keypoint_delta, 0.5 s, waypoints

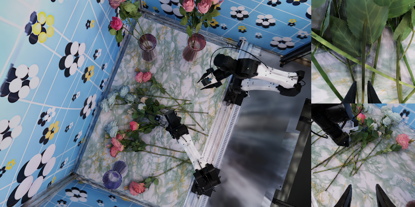R 236 976 159, -67 65 -37, -49 -1 87, 35. L 93 1178 -31, -12 97 22, 35 -16 92, 16. Camera 1210, 0 100 6, 100 0 0

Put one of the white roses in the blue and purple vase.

R500500500502500496497499504 L499505502499499496502498504
